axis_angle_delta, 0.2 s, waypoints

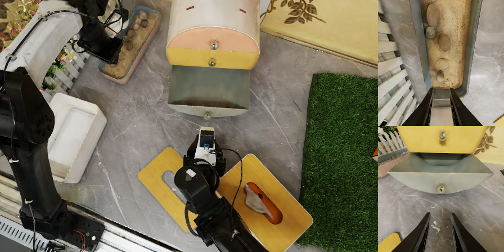R 334 43 57, 87 26 -42, 29 -96 1, 40. L 455 380 76, 9 2 -100, -12 -99 -3, 29. Camera 162 13 742, 27 12 -96, 37 -93 -1

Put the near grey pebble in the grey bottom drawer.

right position: -0.1 0.1 0.0; rotation: -0.55 0.82 0.17 0.2; gripper: 4.0
left position: 0.4 0.2 -2.2; rotation: 0.01 -1.00 0.09 0.5; gripper: 3.0
